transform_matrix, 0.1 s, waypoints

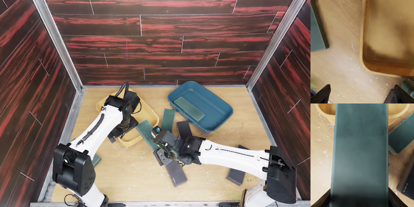R 221 36 135, 43 32 -84, 59 -80 -1, 69. L 298 225 169, 16 20 -97, 67 -74 -4, 92. Camera -123 70 896, 63 0 -78, -1 -100 0
right matrix: 0.681 0.594 0.428 0.221 0.499 -0.804 0.324 0.036 0.536 -0.007 -0.844 0.135; gripper: 0.069
left matrix: 0.723 0.672 0.160 0.298 0.643 -0.739 0.200 0.225 0.253 -0.041 -0.967 0.169; gripper: 0.092

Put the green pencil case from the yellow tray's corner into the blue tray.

right matrix: 0.680 0.596 0.427 0.247 0.502 -0.803 0.321 0.002 0.534 -0.004 -0.846 0.150; gripper: 0.056
left matrix: 0.711 0.674 0.199 0.287 0.628 -0.737 0.251 0.266 0.316 -0.053 -0.947 0.157
